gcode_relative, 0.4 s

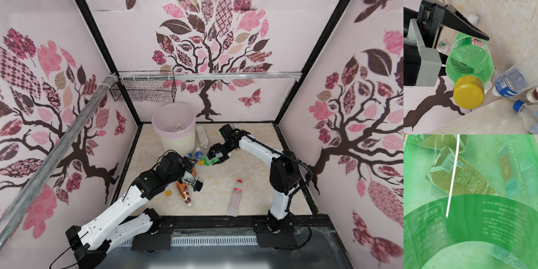R 309 0 158, -11 66 -75, 81 49 31, 57. L 211 100 259, 58 -56 -60, -41 43 -80, 52. Camera -125 54 897, 64 0 -77, -1 -100 -1

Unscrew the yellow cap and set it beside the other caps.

T1 G91 G1 X0.0 Y0.0 Z0.0 A0.0 B0.0 C0.0 S47.2
T2 G91 G1 X19.0 Y-24.2 Z-3.9 A-1.1 B-1.4 C0.1 S52.4
